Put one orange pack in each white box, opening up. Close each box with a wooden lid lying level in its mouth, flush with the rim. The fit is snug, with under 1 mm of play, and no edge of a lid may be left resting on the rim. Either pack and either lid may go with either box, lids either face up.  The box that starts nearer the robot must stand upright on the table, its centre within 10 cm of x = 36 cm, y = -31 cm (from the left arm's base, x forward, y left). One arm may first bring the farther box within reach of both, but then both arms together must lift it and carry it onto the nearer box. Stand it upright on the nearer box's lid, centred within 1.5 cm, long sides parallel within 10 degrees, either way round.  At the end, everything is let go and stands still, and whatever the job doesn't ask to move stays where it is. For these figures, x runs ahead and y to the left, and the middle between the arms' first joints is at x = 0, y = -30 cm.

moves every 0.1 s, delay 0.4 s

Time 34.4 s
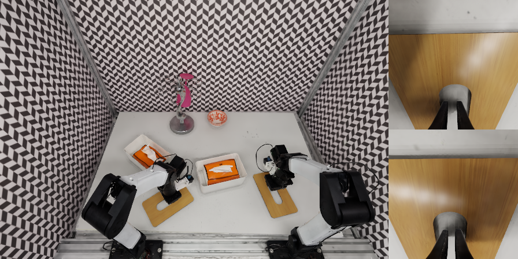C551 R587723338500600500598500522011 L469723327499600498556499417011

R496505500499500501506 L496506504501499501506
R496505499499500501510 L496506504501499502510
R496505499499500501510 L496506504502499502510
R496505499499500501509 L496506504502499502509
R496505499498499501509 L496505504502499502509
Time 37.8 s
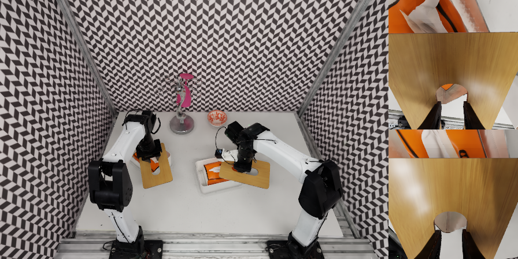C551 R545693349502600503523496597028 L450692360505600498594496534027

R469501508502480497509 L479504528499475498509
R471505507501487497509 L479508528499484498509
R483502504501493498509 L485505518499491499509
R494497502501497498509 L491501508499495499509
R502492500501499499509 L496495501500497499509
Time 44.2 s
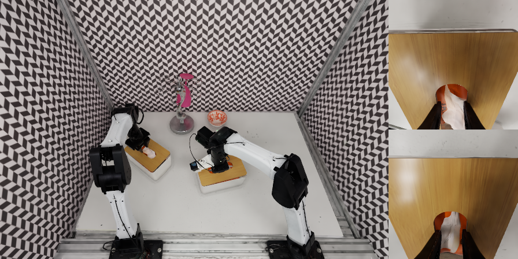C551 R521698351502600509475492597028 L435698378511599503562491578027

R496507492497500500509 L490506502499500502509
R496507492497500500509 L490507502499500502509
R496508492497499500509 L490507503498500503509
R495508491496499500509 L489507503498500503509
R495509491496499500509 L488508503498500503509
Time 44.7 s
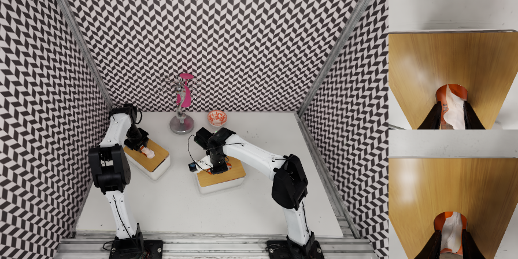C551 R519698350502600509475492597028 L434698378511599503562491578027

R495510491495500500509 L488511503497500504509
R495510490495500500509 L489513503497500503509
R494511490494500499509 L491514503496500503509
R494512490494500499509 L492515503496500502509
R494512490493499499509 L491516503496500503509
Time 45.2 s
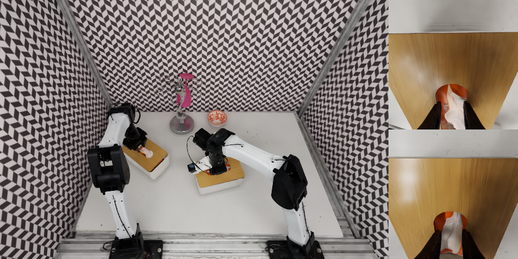C551 R518698349501600508475492597028 L431698378509600504562492578027

R496513491494499498509 L493515502496500502509
R499514494495500497509 L494514502496500501509
R502515496495500496509 L495513502497500501509
R502515497496500496509 L495513502497500501509
R503515497496500496509 L495513502497500501509
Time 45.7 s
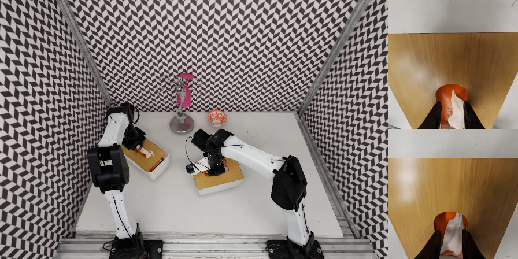C551 R516697347499600506475494597028 L429698378506600503562494578027

R503514498496500496509 L495513502497500501509
R503513498496500497509 L495511502497500501509
R503510498497500498509 L497509502498500501509
R503509498498500498509 L499509501499500500509
R503509498498500498509 L500508501499500500509
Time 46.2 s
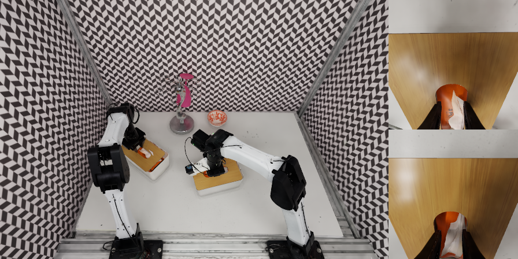C551 R515698346499600504475495597028 L429699378505600502562495578027

R503509498498500498509 L500508501499500500509
R503509498498500498509 L500508501499500500509
R502509498498500498509 L500508501499500500509
R503509498498500498509 L500508501499500500509
R503503499498500498509 L500502500499500500509
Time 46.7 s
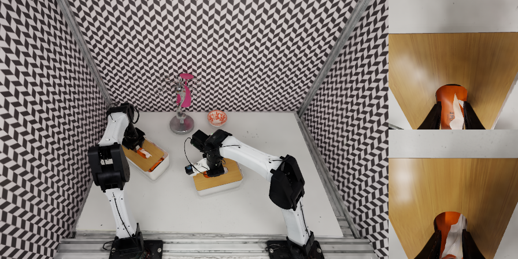C551 R515699346499600504475496597028 L428699379505600501562496578027

R504498499498500498509 L501496500499500500509
R505493500498500498509 L502490499499500500509
R505488500499500498509 L504484499500500499509
R508485505501500498509 L512483497500500498509
R510483509503500499509 L520482495501500497509
R511483515505499500509 L529484493501500495509
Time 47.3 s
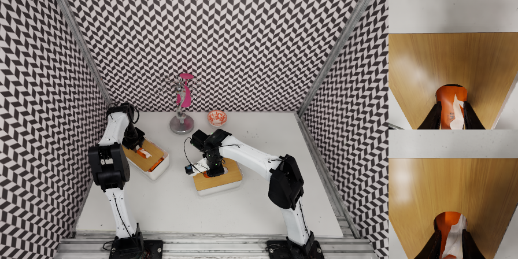C551 R515699346500600502475498597028 L428699379504600501562497578027

R513483521507499500509 L535484493502500494509
R512484522508499500509 L538483492503500494509
R510485520508499500509 L536481491503499494509
R507486516508499500509 L530478492504499494509
R504486513508498500509 L523479494505498494509
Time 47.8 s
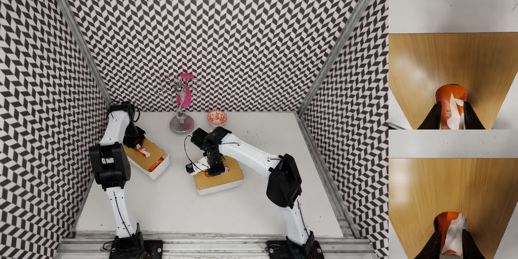C551 R517698347502600500476500597028 L429698380504600501562497578027

R502487511508498501509 L518480494505498495509
R499488508507499501509 L511481495505498496509
R497489505507499502509 L507481496505499496509
R497490503506499502509 L504482497505499496509
R497491502506500502509 L503483496504500497509
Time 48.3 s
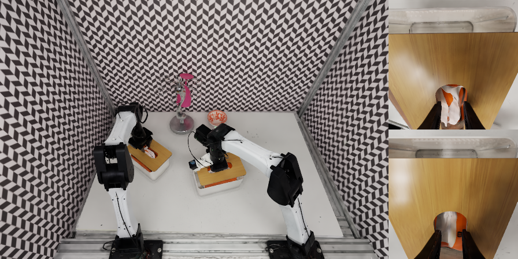C551 R520697351503600503476498597028 L438699378508600499563496578028

R496491500505500501509 L501484496504500497509
R495490499506500501509 L499484496504500497509
R496489500506500502509 L501484496504500497509
R498489502505500502509 L503484495503500497509
R500489504505500502509 L505484495503500498509
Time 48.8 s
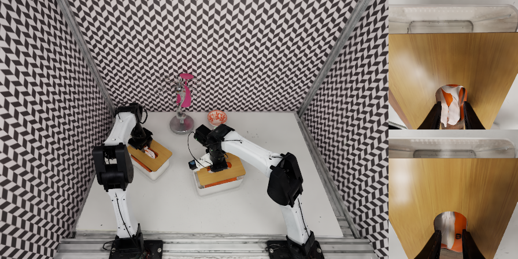C551 R519698351503600504475497597028 L437699378509600500562494578028

R501487505506500502509 L506484495503500498509
R501487505506500502509 L506484495503500498509
R501487505506500501509 L506484495503500498509
R501487504505500502509 L506484496503500498509
R501487503504500502509 L505487497503500498509
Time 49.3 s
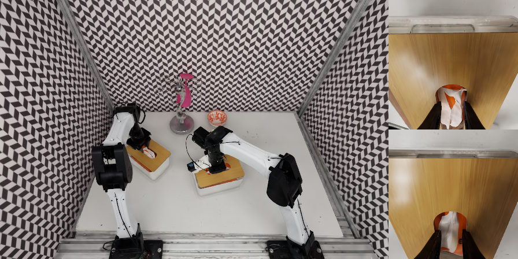C551 R518698350503600504475497597028 L436699379510600501562493578028

R500489501503500502509 L504493497501500499509
R500493501502500501509 L503499497499500499509
R499499500500500500509 L502503499498500499509
R499502500499500500509 L501503499499500500509
R499502500499500500509 L500503500499500500509
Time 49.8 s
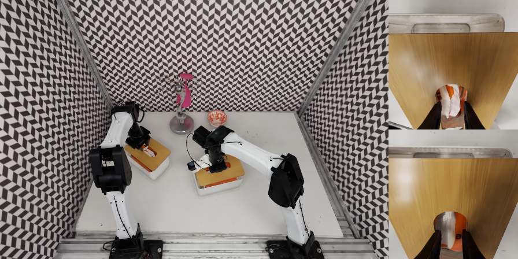C551 R518696351502600508475493596028 L437695378511599505562490578028

R499502500499500500509 L500503501499500500509
R499502500500500500509 L499503501499500500509
R499502500500500500509 L500503501499500500509
R499502500500500500509 L500503501500500500509
R499502500500500500509 L500503502500500500509
R499502500500500499509 L500502502500500500509
R500502500500500499509 L500502502500500500509
R500502500499500499509 L500502502500500500509
R500502500499500500509 L499502502500500500509
R500502500499500500509 L500501502500500500509
R500502500499500500509 L500500501501500500509
R501502501500500499509 L500499502501500500509
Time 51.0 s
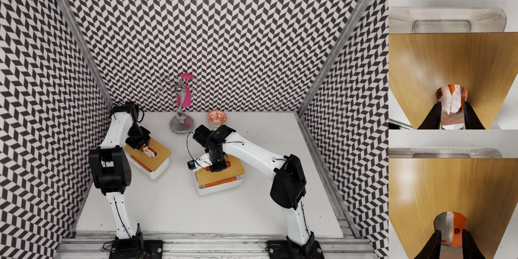C551 R518695351501600510475491596028 L437695377512599504561490578028

R501502501500500499509 L499498501501500500509
R501502501500500499509 L500498501501500500509
R500501500500500500509 L500498501501500500509
R500500500500500500509 L500498501501500500509
R500499500500500500509 L500498500500500500509
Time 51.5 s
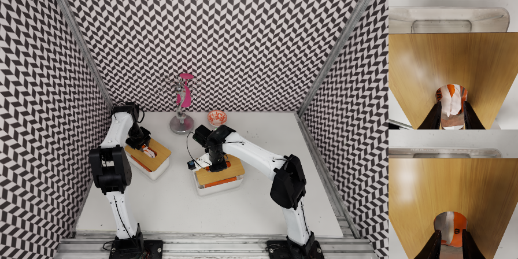C551 R518695351501600510475491596028 L437695377512599503561490578028

R500499500500500500509 L500498500500500500509
R500501499500500500509 L499500501500500500509
R500502499499500500509 L497502501499500500509
R500503498499500500509 L496504501498500500509
R500504497499500500509 L495505502498501500509
R500505497499500500509 L494507500497500500509
R500506496499500499509 L492508499496500499509
R499507495499500499509 L491507498496500499509
R498508493499500499509 L490506498497500500509
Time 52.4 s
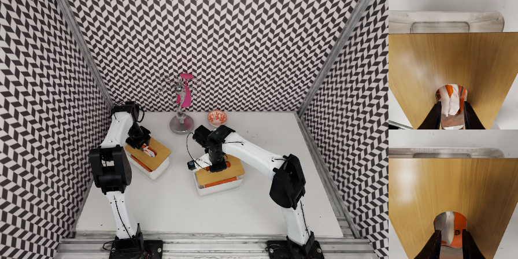C551 R518695351502600509475492596028 L437695378512599504562490578028

R498508493499500499509 L493505496498501500509
R499507495499500499509 L496504496498501500509
R500505497499500500509 L497504496498501500509
R500504498499500500509 L497504496498501500509
R500505498499500500509 L497504496498500500509
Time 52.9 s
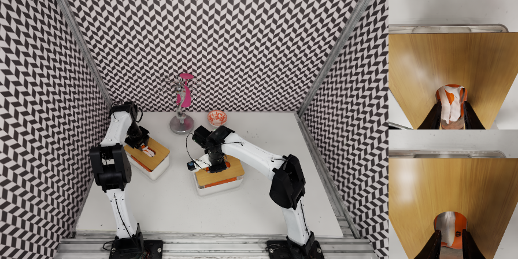C551 R518696350502600509474492596028 L435697379512599503561490579028

R501504497499500500509 L497504496498500500509
R501504497499500500509 L498504496498500500509
R500502498499500500509 L499504496498500500509
R499499499500500501509 L500504496498500500509
R498498500500500501509 L500503497498500500509
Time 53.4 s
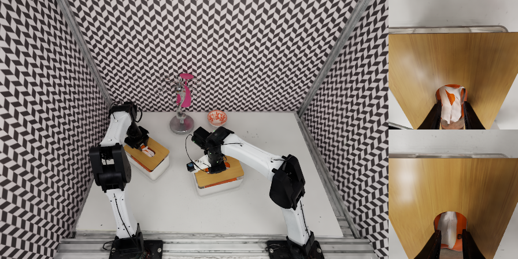C551 R518697350502600509474492596028 L434697379512599503562490578028

R498498500500500501509 L500501498499500500509
R499499499500500500509 L500501499499500500509
R499499499500500500509 L500501499499500500509
R499498499500500500509 L500501500499500500509
R499499499500500500509 L500500500500500500509
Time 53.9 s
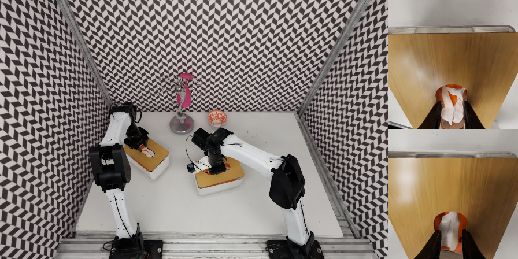C551 R518698349503600508474493596028 L434698379512599502562491578028

R500499500500500500509 L500499501500500500509
R500499500500500500509 L499498501501500500509
R500499500500500500509 L500498501501500500509
R500498500500500500509 L500498502501500500509
R500499500500500500509 L500498501501500500509
R500499500500500500509 L500498501501500500509
R500499500500500500509 L500498501501500500509
R500499500500500500509 L500498501500500500509
R500499500500500500509 L500498501500500500509
R500500500500500500509 L500498501501500500509
R500500500500500500509 L500499501501500500509
R500500500500500500509 L500500501500500500509
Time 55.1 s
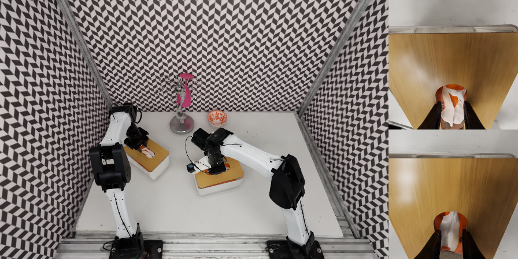C551 R518698349503600508475493596028 L434698378512599501562492578028

R500500500500500500509 L500500500500500500509
R500502499501500500509 L498501500499500500509
R499504498501500499509 L496502500499500500509
R499505498501500499509 L495503500499500500509
R499505498501500499509 L495504500499500500509
R500505499501500499509 L497504500499500500509
R501505500501500499509 L499504500499500500509
R502505501501500499509 L499503500499500500509
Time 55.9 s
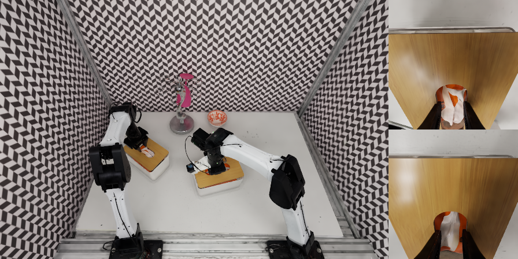C551 R517697349503600508474493596028 L433698379512599501562491578028

R502505501501500499509 L499503500499500500509
R502505501501500499509 L499503501499500500509
R502505501501500499509 L500503501499500500509
R502505501501500499509 L500502501500500500509
R502503501501500499509 L500500500500500500509
R502501501501500499509 L500500500500500500509
R502501500501500500509 L500500500500500500509
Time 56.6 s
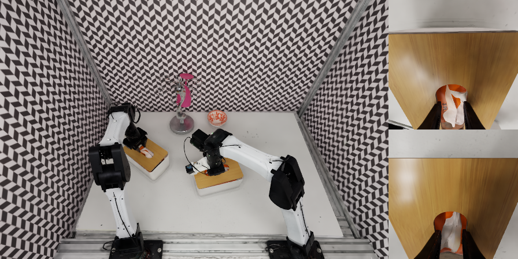C551 R516698348502600508474493596028 L433698378512599500561492578028

R502501500501500500509 L500500500500500500509
R502501500501500499509 L500500500500500500509
R502501500500500499509 L500500500500500500509
R502501500500500499509 L500500500500500500509
R502501501500501499509 L498501500500500500509
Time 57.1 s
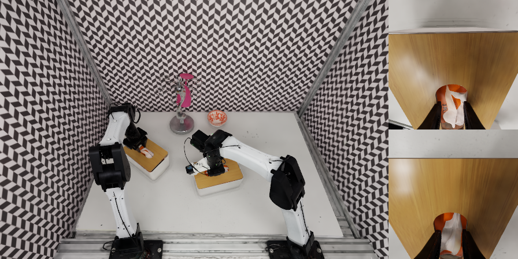C551 R517698348502600509474492596028 L433699378513599500562493578028

R503501502499501499509 L496501500500500501509
R503500502499501499509 L495501500500500501509
R504500503499501499509 L494502501500500501509
R504501503499501499509 L493502501500500501509
R503501502499501498509 L493503501500500501509
R503502501500500497509 L493503501500500502509
R503502502500500497509 L493503501500500502509
R504503503500501496509 L493504501500500503509
R504504503500501496509 L492504501500500503509
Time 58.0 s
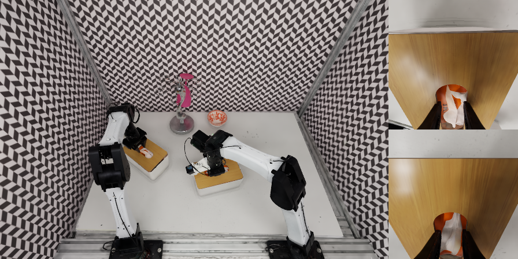C551 R517698348502600509474491596028 L432699378513599500562492578028

R504503503500501496509 L493504501500500503509
R504503503500501496509 L493504501500500503509
R504503503500500496509 L494504501500500503509
R504503503500500496509 L495504501500500503509
R503503503500500496509 L495504501500500502509
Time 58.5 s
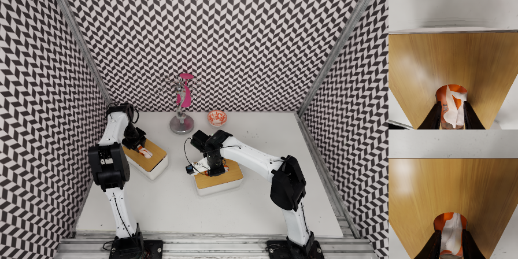C551 R517698348502600509475491596028 L431699378512599500562492578028

R503503503500500497509 L495504501500500502509
R502502502500500498509 L497503501500500501509
R502502502501500499509 L498503500500500501509
R502502502501500499509 L500502500500500500509
R502502502501500499509 L501501499500500500509
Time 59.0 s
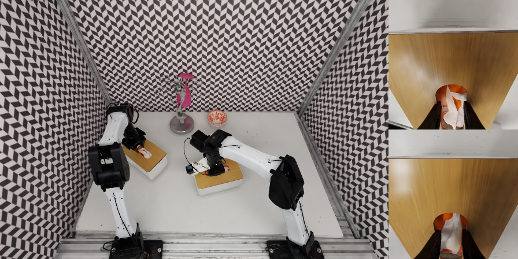C551 R517699348504600509475493596028 L430699378511599500562493578028

R501502501500500500509 L502501499499500499509
R501502500500500500509 L502501499499500499509
R500502500500500500509 L502501499499500499509
R500502500500500500509 L502501499499500499509
R500502500500500500509 L502501499499500499509
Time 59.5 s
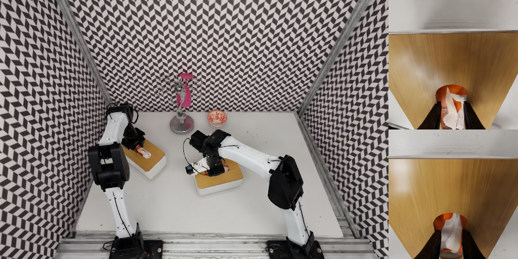C551 R517699348505599509475492596028 L429700379509600500562494578028

R500502500500500500509 L502500499499500499509
R500502500500500500509 L502500499499500499509
R500502500500500500509 L501500499499500499509
R500501500500500499509 L500501499499500500509
R500499500501500499509 L498502500499500501509
R500497500501500499509 L497502500499500501509
R500495500501500498509 L496503500499500502509
R502495501502501497509 L495503500499500502509
R503494503502501497509 L494504499499500502509
R504494504502501497509 L493504499498500503509
R504493504502500497509 L492505499498500503509
R502491502501500499509 L492505499498500503509
R501491501501500500509 L492504499498500503509
